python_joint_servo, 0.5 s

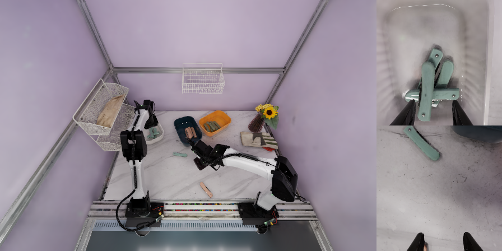R joints 57 95 73 -46 9 20, 230 2 116, 32 23 -92, 58 -82 0, 42. L joints 2 131 119 -63 -6 -23, 511 340 91, 27 11 -96, 44 -90 2, 41. Camera -120 68 885, 63 0 -78, 0 -100 0
right.servo_j([0.987, 1.656, 1.276, -0.802, 0.161, 0.347])
right.gripper.move(0.042)
left.servo_j([0.033, 2.279, 2.083, -1.096, -0.112, -0.409])
left.gripper.move(0.041)

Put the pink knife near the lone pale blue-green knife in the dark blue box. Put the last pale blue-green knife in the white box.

right.servo_j([1.268, 1.447, 0.901, -0.758, 0.190, 0.562])
left.servo_j([-0.302, 2.009, 1.717, -1.154, -0.211, -1.298])
left.gripper.move(0.042)
